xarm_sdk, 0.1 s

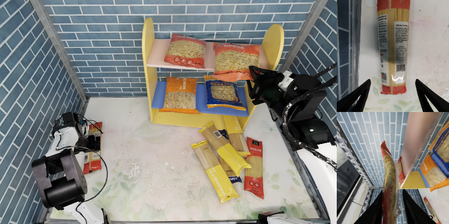R 375 -211 484, 95 31 -3, -2 -3 -100, 34. L 339 433 76, 24 5 -97, 18 -98 -1, 91. Camera -114 59 882, 64 0 -77, -1 -100 -1
right.set_servo_cartesian([375.4, -211.3, 484.5, -91.5, -1.6, -72.1])
right.set_gripper_position(316)
left.set_servo_cartesian([338.8, 433.2, 76.4, -179.5, -14.3, 10.3])
left.set_gripper_position(840)

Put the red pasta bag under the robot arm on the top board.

right.set_servo_cartesian([418.4, -223.6, 499.9, -87.0, -2.3, -70.2])
right.set_gripper_position(0)
left.set_gripper_position(849)
